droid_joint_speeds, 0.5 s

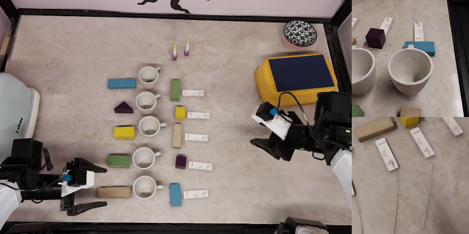R joints -8 68 45 -47 -39 -63, 256 -237 146, 38 58 -72, 87 -50 5, 49. L joints 3 62 23 -53 66 91, 132 159 110, 6 -90 -43, -100 -6 -1, 71. Camera -5 3 852, 40 -4 -92, -2 -100 3

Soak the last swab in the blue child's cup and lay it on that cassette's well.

[0.02, 0.14, 0.55, -0.49, -0.02, -0.16, 0.42, 0.00, 0.00, 0.00, 0.00, 0.00, 0.00, 0.16]
